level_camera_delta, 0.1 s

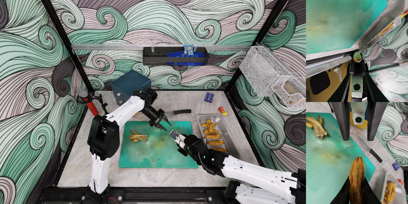R 146 676 321, -31 56 77, 64 -48 60, 25. L 77 625 359, 74 58 -34, 65 -48 58, 32. Camera 799, 0 76 65, 100 0 0

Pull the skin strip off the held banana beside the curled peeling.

R500500500500500500499 L503501492497501499501
